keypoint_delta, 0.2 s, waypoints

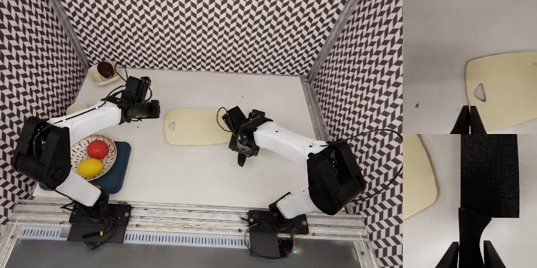R 182 764 439, 15 93 35, 94 -3 -33, 27. L -163 714 575, 25 76 60, 97 -22 -13, 0. Camera 844, 2 84 55, 100 -3 0

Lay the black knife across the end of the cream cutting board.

R473493519505496502456499526
